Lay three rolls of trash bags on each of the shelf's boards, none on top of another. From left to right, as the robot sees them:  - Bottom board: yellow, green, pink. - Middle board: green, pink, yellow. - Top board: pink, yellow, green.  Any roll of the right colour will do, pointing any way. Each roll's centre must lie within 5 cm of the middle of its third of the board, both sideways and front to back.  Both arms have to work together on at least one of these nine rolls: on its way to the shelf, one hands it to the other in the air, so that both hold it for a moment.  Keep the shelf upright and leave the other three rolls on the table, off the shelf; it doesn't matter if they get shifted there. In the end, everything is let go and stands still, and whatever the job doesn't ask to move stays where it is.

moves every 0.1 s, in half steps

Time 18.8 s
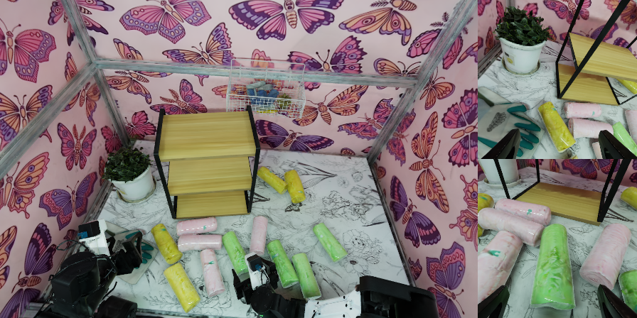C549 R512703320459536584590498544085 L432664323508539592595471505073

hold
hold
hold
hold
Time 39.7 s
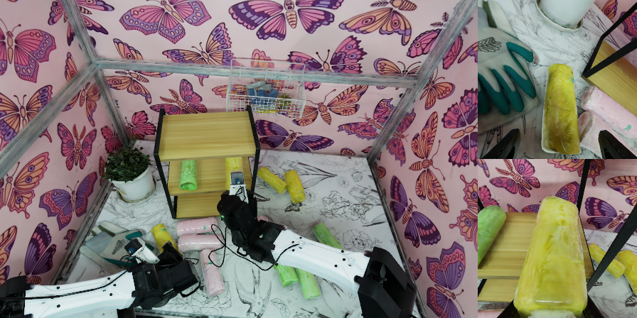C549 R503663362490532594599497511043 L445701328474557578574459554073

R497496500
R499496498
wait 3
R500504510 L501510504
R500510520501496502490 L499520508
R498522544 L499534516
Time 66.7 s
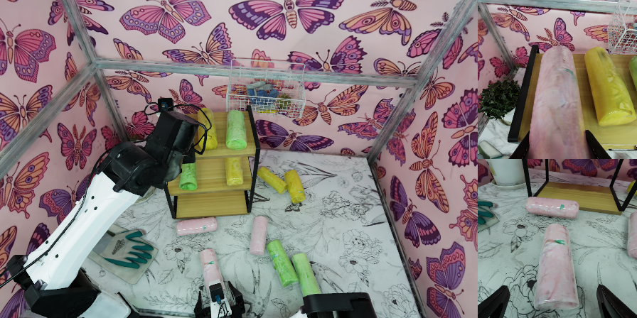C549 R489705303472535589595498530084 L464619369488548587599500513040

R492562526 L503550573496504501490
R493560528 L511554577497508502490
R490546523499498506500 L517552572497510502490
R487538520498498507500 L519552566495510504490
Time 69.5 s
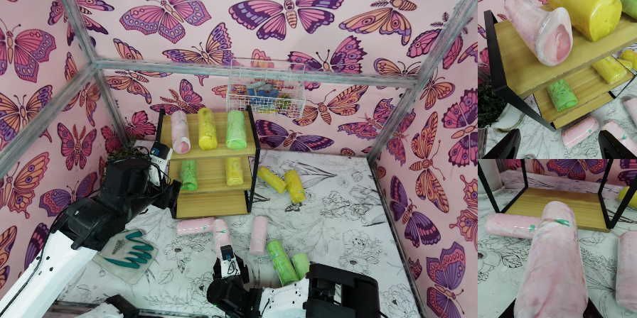C549 R496704330477536590597497525042 L458639352524552582592515464072

R500472573498496511490 L518560481513560508500
R495474574498496511490 L520558483515560506500
R491476574500494510490 L521558482516562505500
R482476579502494509490 L521554482518560504500
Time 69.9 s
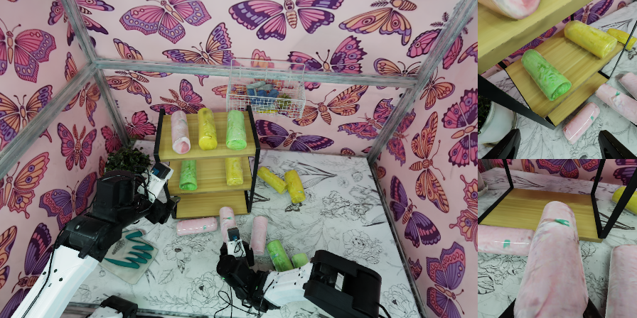C549 R501705342480539590597497523042 L456653351540553575581519444072

R475478579503492510490 L523556480518560504500
R469478581507496510490 L523556480520560503500
R469476581512500509490 L523556480520560503500
R482472569514510509490 L520558480521558502500
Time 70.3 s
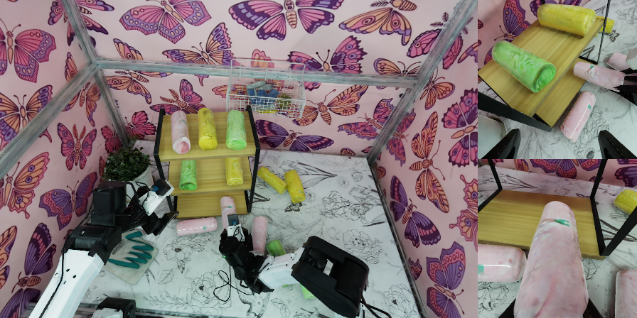C549 R501708355481540590597496522042 L456666349555552565565523428072

R501468557517518510490 L518560481520558503500
R510464540517520510490 L517566482518556501500
R516462531517520510490 L517566482520554500500
R508460524514514509490 L516566481520552500500
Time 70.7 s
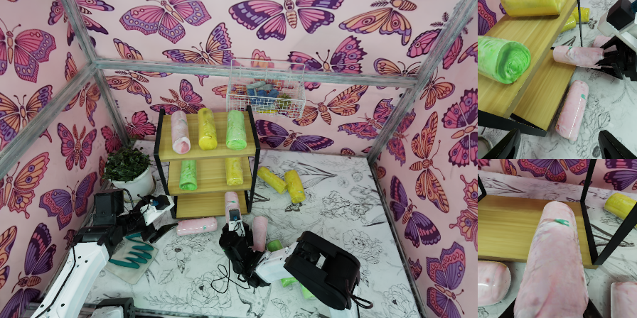C549 R503708359488537592599494515042 L455680348567551554547527416072

R500460517513510510490 L514566482523552500500
R495464514511506512490 L514560485523548498500
R491466512510506510490 L512554486523542498500
R491466512510504510490 L514540485520536497500
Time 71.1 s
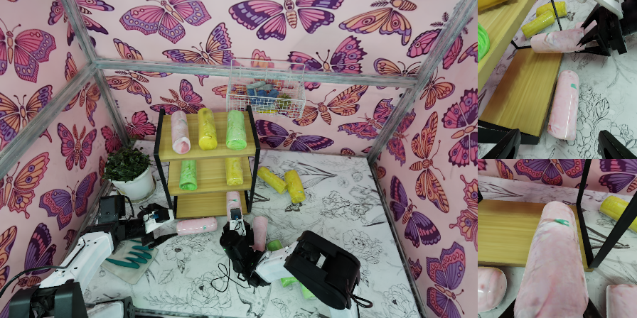C549 R504707360490535593599495513042 L455692348575550543529533410072

R491468512510504510490 L512528489519530496500
R490470510507504510490 L513522490514524495500
R492478506506502508490 L512522489510520493500
R495486504 L510518487505516494500
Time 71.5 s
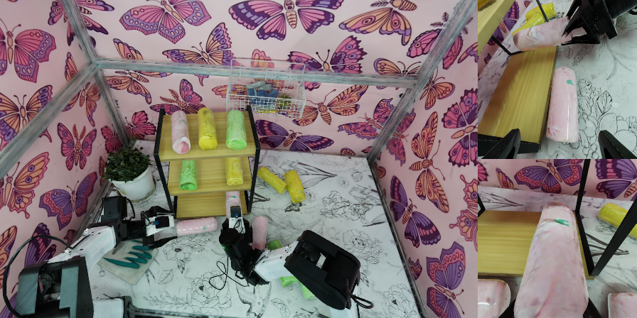C549 R503704362490532594599498511042 L455697348579548538520539410072

R499494498 L509514486504514492500
L510512487502512493500
L510512487501512492500
L509512488500512493500
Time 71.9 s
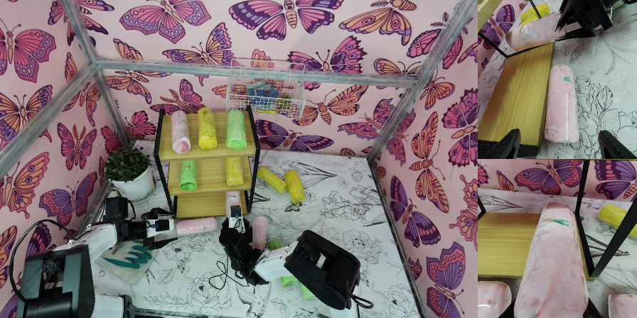C549 R503704362490531595599498511042 L455700349581547536515542411072

L509508488498510491500
L509500488498506491500
L510492490498504491500
L510490490496504491500
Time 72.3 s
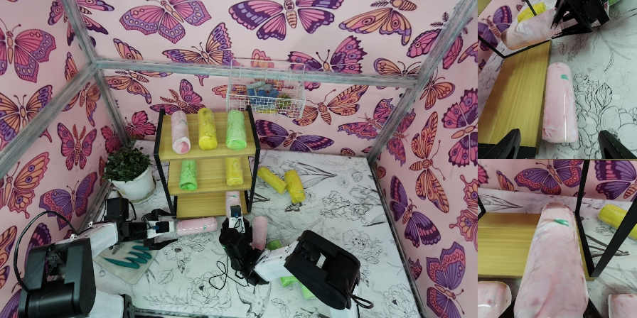C549 R503704362490531595599498511041 L455702349581547535513544411072

L509492488496504491500
L509492488494504489500
L507492490494502492500
L506496491494502495500
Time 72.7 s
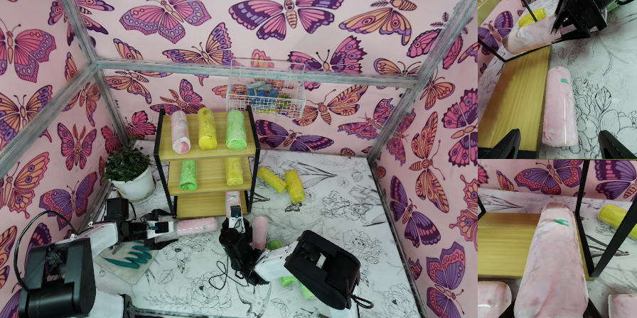C549 R503704362490531595599498511041 L456701348583545534513543411072

L502498493
hold
hold
hold
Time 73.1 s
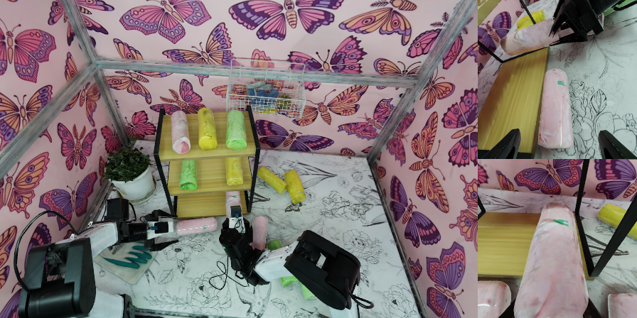C549 R503704362490531595599498511041 L456701347584544532513541410072

hold
hold
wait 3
R498514521 L497502500500498500500
R496524541 L496502498
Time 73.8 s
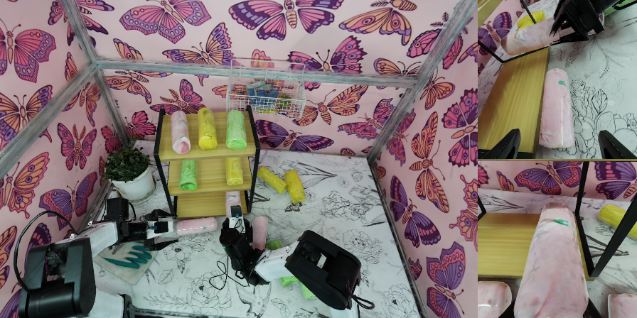C549 R503703362490531595599499511041 L456701347584544533513541410072

R490536563 L494502499
R484546578 L496500501
R480552576
R477550570502494499490
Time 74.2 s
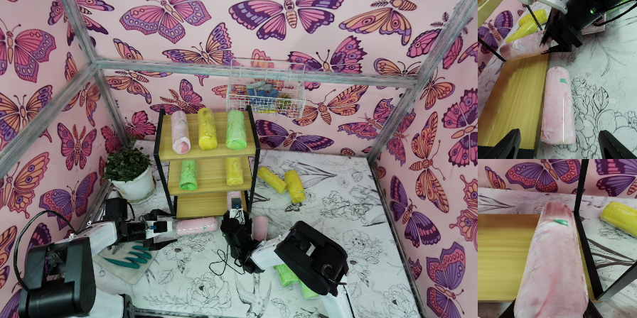C549 R503710373492532594600499509041 L455701348583544533514542410072

R477540560503494500490
R480534553503494500490
R483524538503494500490
R485518526
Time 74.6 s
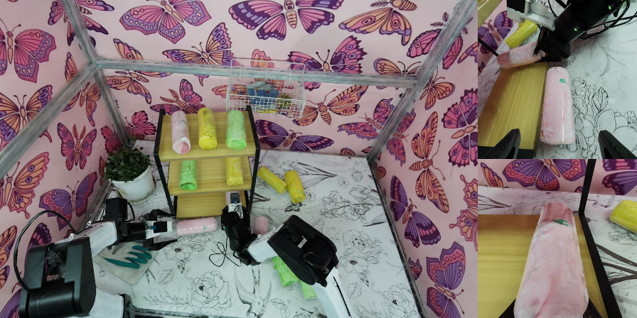C549 R502713380491532594600500510041 L455701348583544533514541410072

R486516515502496499529
R488514511502496499529
R490516510500496497521
R493520508
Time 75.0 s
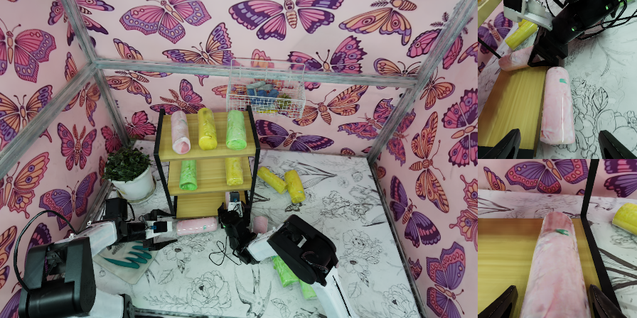C549 R501712381490531595599501511069 L455701348583544533514541410072

R493522508
R496522505
R500516483
R504506462
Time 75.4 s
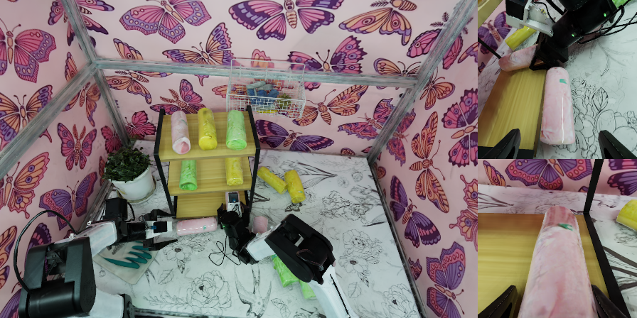C549 R501715381489532594599499512069 L455701347583544533514541410072

R507494437
R509482416
R501464409497502500500
R496454415494504502500
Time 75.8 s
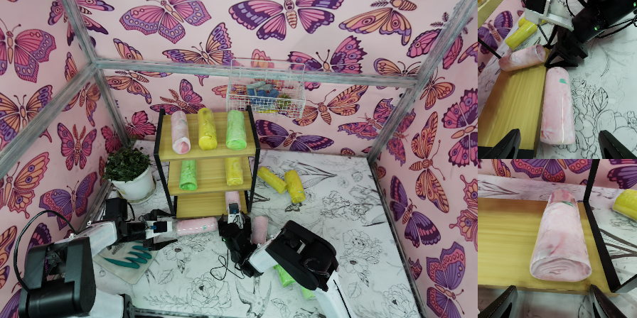C549 R501715370488533593599497514069 L455701347583544533514541410072

R502444423491508502500
R512448420489508498500
R528464414480508493500
R536478412474506489500
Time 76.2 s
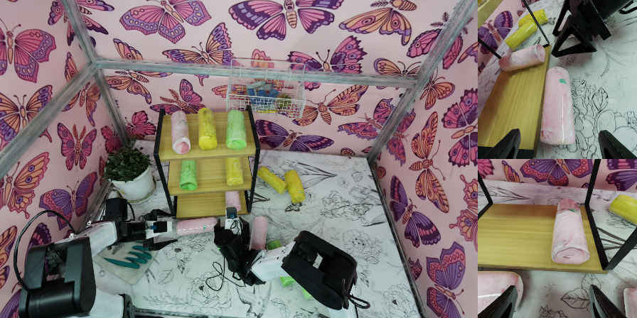C549 R499706359487537592599500514069 L455701347583544533514541410072

R550488420466504485500
R562498426462500483500
R574508432453498481500
R579518432447492480500
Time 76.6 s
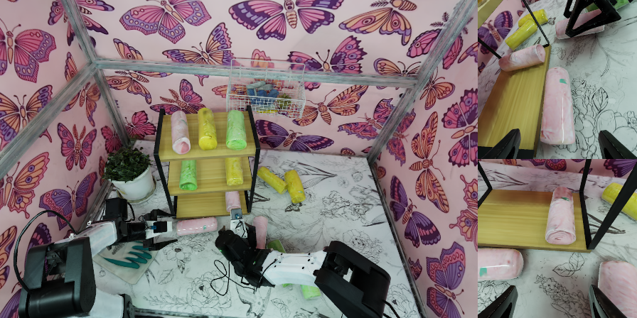C549 R505701350487551585599498516069 L455701347583544533514541410072

R586524438442490479500
R589526442442490479500
R589528442439490479500
R583522440438488481500
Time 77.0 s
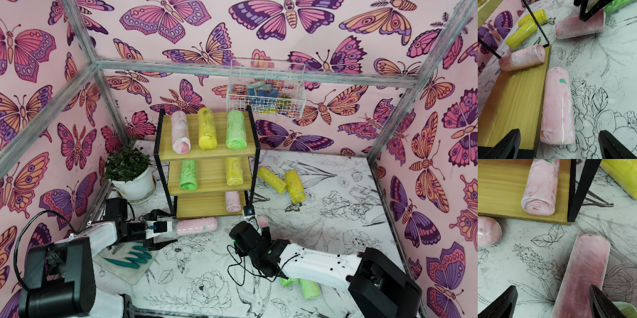C549 R517703345489572568598496520069 L455701347583544533514541410072

R578514441440486483500
R577506442441484485500
R573504440444484485500
R567502439448484487500
